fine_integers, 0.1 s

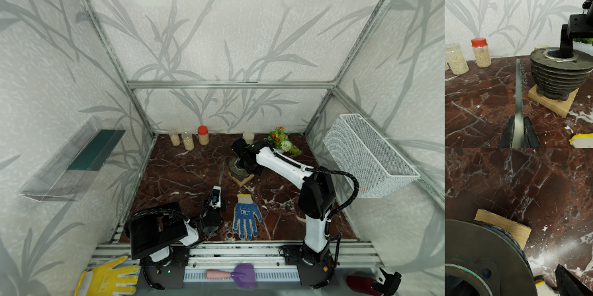R 366 -93 119, 29 -19 -94, -50 -86 2, 74. L 250 78 120, 98 -17 -11, -18 -98 -1, 8. Camera -50 61 798, 64 0 -77, -1 -100 0
36613,-9309,11935,28864,-7749,5139,7393,24954,7814,11952,22536,-2129,20183,793

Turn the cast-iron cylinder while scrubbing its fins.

39475,-8799,14110,30790,-768,5869,7376,24959,7805,11959,22550,-2142,20180,0
